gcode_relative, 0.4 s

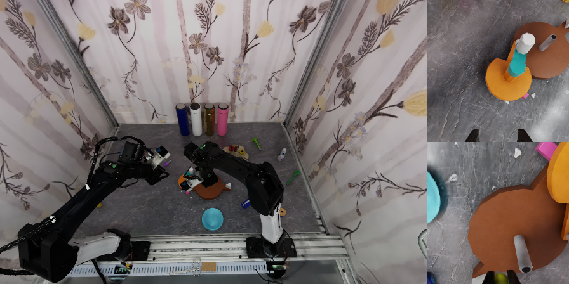R 249 -40 112, 0 -1 -100, 88 47 0, 11. L 269 147 179, 37 -53 -76, -74 -66 11, 31. Camera -141 -59 877, 64 -1 -77, -2 -100 0

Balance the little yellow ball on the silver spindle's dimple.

T1 G91 G1 X15.4 Y-2.5 Z-7.0 A0.3 B-0.1 C-2.1 S8.1
T2 G91 G1 X-1.0 Y1.0 Z-0.2 A-0.2 B0.0 C0.1 S31.5
